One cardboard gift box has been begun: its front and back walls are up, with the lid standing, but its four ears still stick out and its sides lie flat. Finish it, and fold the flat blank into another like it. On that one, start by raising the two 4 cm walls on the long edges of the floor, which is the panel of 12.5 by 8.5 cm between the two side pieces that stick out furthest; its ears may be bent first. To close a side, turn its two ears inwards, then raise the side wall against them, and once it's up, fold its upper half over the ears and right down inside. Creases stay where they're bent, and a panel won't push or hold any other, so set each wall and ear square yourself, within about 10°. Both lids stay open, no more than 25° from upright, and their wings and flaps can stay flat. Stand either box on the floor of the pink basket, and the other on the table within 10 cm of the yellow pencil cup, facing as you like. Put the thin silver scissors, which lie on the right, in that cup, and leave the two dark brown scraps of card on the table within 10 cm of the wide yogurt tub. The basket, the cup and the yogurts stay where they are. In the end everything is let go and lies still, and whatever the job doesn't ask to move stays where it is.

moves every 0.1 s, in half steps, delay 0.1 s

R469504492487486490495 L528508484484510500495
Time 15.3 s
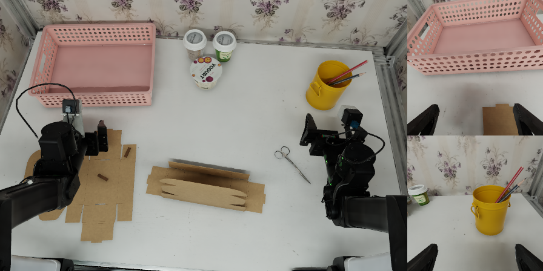C564 R578682352505520598600505494087 L423693355493548587599512501087

R439510481475472479495 L559516471466520498495
R391512467455452461491 L606522447439536497491
R356518459441436449491 L637520433421546496491
R341534451428428440491 L628540424417544494491
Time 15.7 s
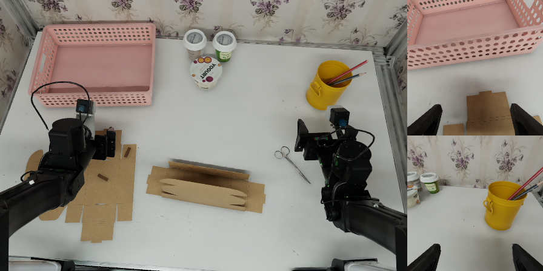C564 R568680350494530595600495508079 L433694352503562579599512487078

R345558436415426432491 L600570413415538496491
R353576421408426427491 L549578422432522500491
R363576414408426425491 L519560437452510502491
R370574409412428422491 L504524463476502499491
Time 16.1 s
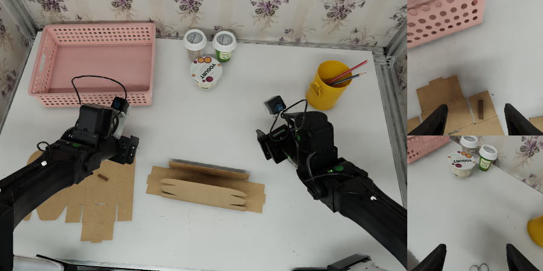C564 R538680346472563573583478552066 L448700344516584552594503466065

R378566406414428422491 L506500485490502497491
R384560405416428424491 L507494495496500497491
R390554405418426423491 L508492499498500496491
R423550411429438434491 L506492503500500496491
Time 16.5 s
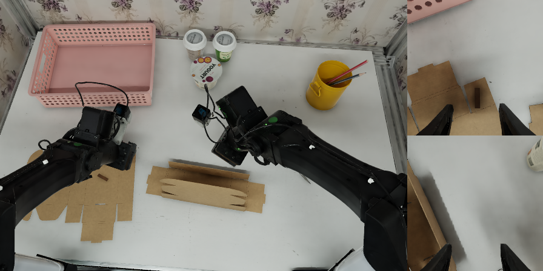C564 R511688338478592532547481586053 L448703341516587546594501465051

R451546415439446443491 L504494503500500498491
R499528428455466459491 L502496502500500498491
R520510445469482474491 L500498500500500500491
R529500458480492482491 L500500500500500500491
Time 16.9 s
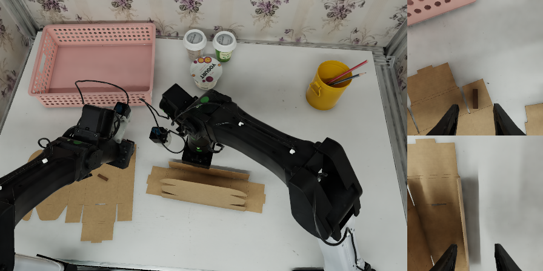C564 R498695330498600504520496598038 L449702341517587545594499465036

R519496474487494490492 L500500500500500500492
R510494483491496495500
R506494487494496497500
R505498489494498497500
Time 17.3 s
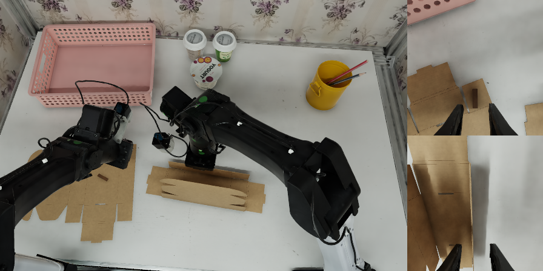C564 R500695328501600501519499598031 L449702341517587545594499465029

R503500492
hold
R500504498
R500506500
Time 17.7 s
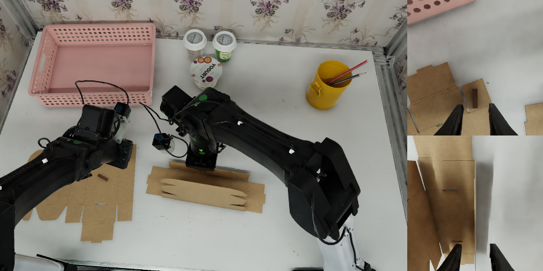C564 R501694327502600499518501598031 L449702341517587545594499465028

hold
hold
hold
hold
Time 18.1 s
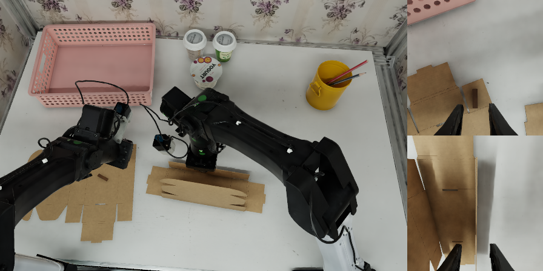C564 R501695327502600498518501598031 L449702341517587545594499465028

R496510500 L500518504502496500500
R494518501 L499534508502492500500
R494522501 L499540508500492500500
R498532500 L494544499498492502500
R500536498 L491534493498494504500
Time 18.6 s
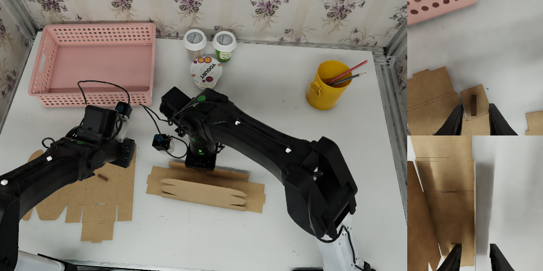C564 R500696328502600499518501598031 L450705343518587546594498467028

R503538496 L493528493
R501536494 L491526493
R502532496 L489528491
R502530496 L487528490
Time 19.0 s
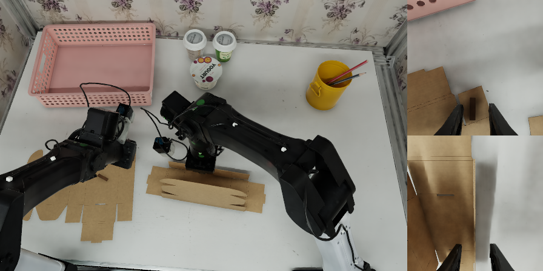C564 R500700328502600498518501598031 L450706343518586547595498468028

R502530496 L486528488
R501526494 L489526489
R501520494500500500495 L489524489497498504500
R503516494500500498495 L489522491497498504500
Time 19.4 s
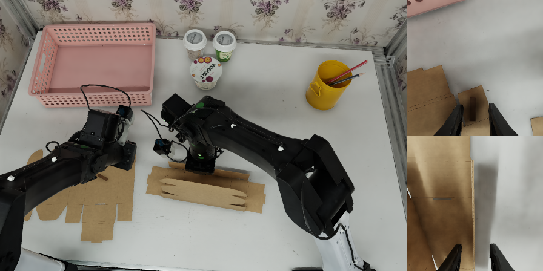C564 R500702328502600499518501598030 L450707342518586547595498468028

R503512494500500498492 L489520489497498504500
R503510494500500498494 L489520489497498504500
R503510494 L489520489497498504500
R503508494 L489518491497498504500
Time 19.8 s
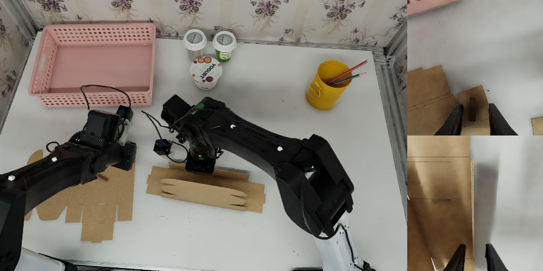C564 R500703327502600499518501598021 L450708342518587547595498468028

R502504496 L491512495
L494504501
R502500500500500500495
R502500500500502500495
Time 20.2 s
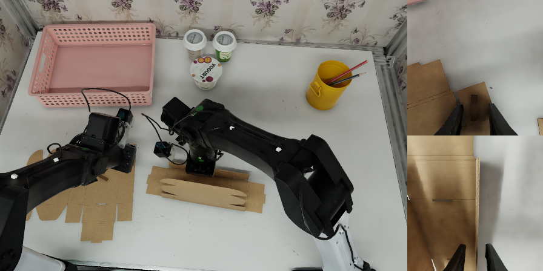C564 R500704327502600498518501598020 L449709341516587546595499468028

R502500500500502500491
R500498502500502500492
R500498502500500500494
R500498502500500500495
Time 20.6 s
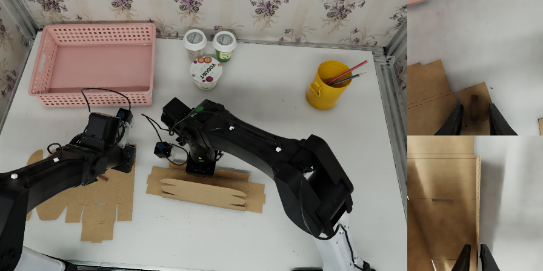C564 R500704327502600498518501598009 L449709341516587546595499468028

R500498502500500500495
hold
hold
hold
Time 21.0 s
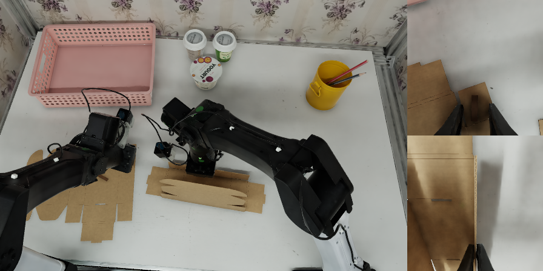C564 R500704327502600498518501598001 L449709341516587546595499468028

hold
R498494502
R498492502
R498492502
R498492504
R498494502
R498494502
R498494502
R498494502
R498496502
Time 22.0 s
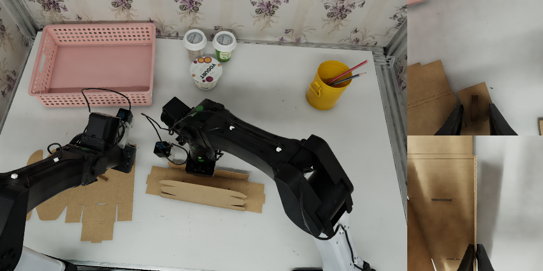C564 R500704327502600498518501598001 L449709341516587546595499468028

hold
hold
hold
R506500499500512500500 L500502498
R510500501500522500500 L500504496
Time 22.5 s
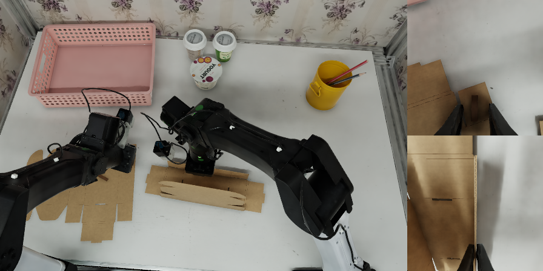C564 R500703327502600499518501598001 L449709341516587546595499468028

R518500502500542500500 L500504496
R526500501500556500500 L500504498
R540500497500578500500 L500504498
R546494496502596502500 L500504496
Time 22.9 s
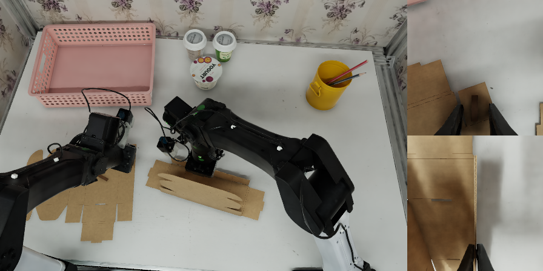C564 R502704327502600497535502594001 L449709341516587546595499468028

R550494494502608500500 L500504498
R547494490502614500500 L500504498
R543494487504616500500 L500504496
R542494483504616500500 L500504496
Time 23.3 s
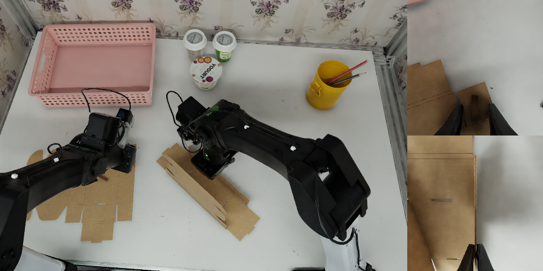C564 R508704325501600496574502567001 L449709341516587546595499468028

R538494479504618500500 L500504496
R534494480506618499500 L500504496
R527494477506620499500 L500504496
R523494475506620497500 L500504496
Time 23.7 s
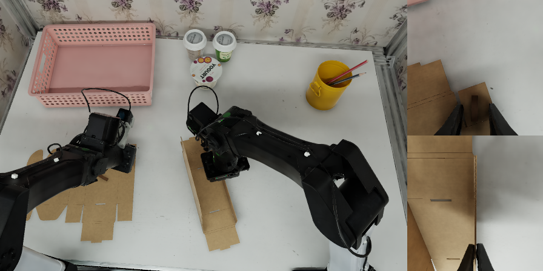C564 R514704320501600495599500512001 L449709341516587547595499468028

R517494474506620497500 L500504496
R513494474506620497500 L500504496
R507494471506618499500 L500504496
R500494470506618499500 L500504496
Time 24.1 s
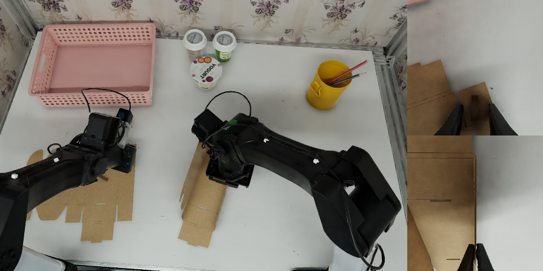C564 R516704316501600495593497463001 L449709341516587547595499468028

R497494476506608499500 L500504496
R494494481506598499500 L500504496
R494496487506578499500 L500504496
R497496488506564499500 L500504496
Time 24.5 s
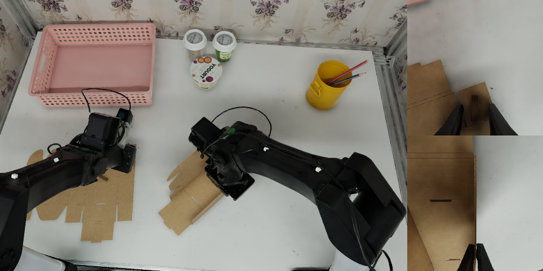C564 R514704312500600496560497420001 L449709341516587547595499468028

R499496494506542499500 L500504496
R504496498506526499500 L500504496
R506496499506514499500 L500504496
R506496499506508499500 L500504496
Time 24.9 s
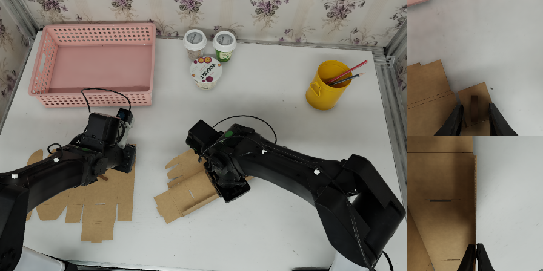C564 R514704312500600496547497412001 L449709341516587547595499468028

R506496499506504499500 L500504496
R508496497 L500504496
R506496499 L500504496
R504496500 L500504496
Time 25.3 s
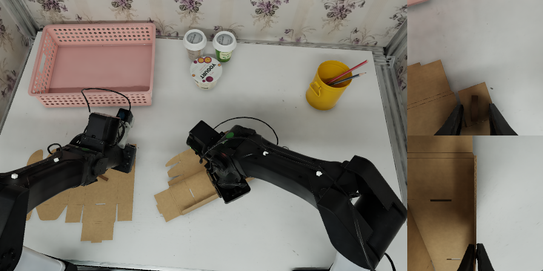C564 R514703311500600498545498411001 L449709341516587547595499468028

L500504496
L500504496
L500504496
L500504496
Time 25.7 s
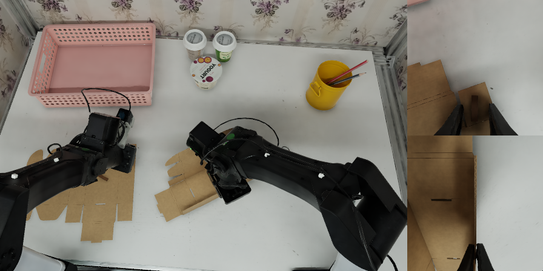C564 R514703311500600499545499411001 L449709341516587547595499468028

R502500500500500500524 L500502498498500500495
R502500500500500500524 L500500498498500500495
R502486500498500500515 L502500498498500500491
R500472500 L502500498498500500491
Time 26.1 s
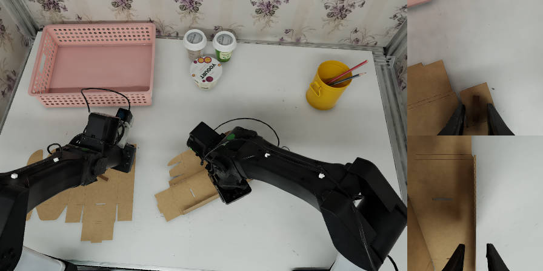C564 R514703311500600499545499411024 L449709342516587547595500469023

R500452500 L504500498498500500491
R496432502 L503500496498502498492
R517438506500482502540 L505478495498502498494
R543454507498462500540 L505456495498502498495
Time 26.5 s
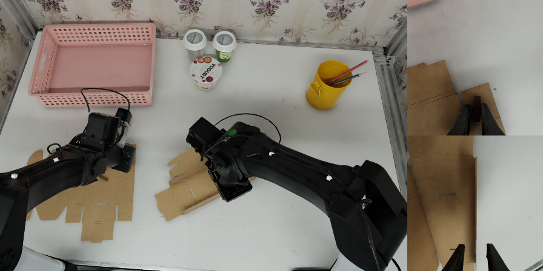C564 R514696312499600501546501411041 L448709342515587547595501469008

R578468511496432497524 L506456497498502498495
R601474518495410495500 L506458501502502498495
R612480525495394495500 L509462511507502495495
R610484529495382495500 L510464517509502495500
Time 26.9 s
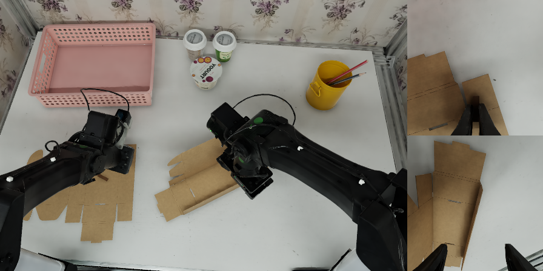C564 R525691315499600501567501426065 L447709339513590542595500469005

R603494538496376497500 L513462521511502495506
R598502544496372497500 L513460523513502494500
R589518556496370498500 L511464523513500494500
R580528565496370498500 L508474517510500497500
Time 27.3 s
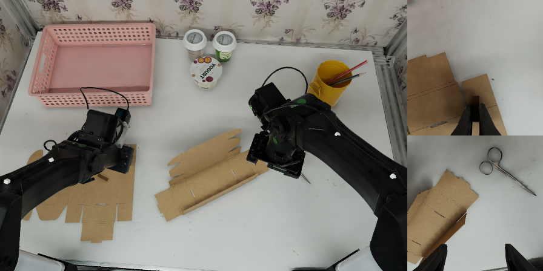C564 R545689324500600500597500475065 L448705340515588544595500469003

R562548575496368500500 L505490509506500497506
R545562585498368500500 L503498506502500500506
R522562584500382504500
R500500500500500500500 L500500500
